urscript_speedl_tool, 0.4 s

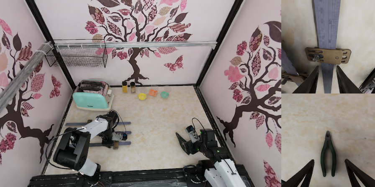R 316 821 325, -24 81 53, 91 0 42, 74. L -186 869 334, -1 99 -10, 5 -10 -99, 40. Camera 889, 1 74 67, 100 -2 0

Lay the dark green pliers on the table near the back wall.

speedl(in_tool([-0.030, 0.000, 0.067, 0.01, 0.00, -0.01]), a=5) # right
rq_move(44) # right
speedl(in_tool([-0.002, 0.008, -0.067, 0.00, 0.00, 0.00]), a=5) # left
rq_move(143) # left
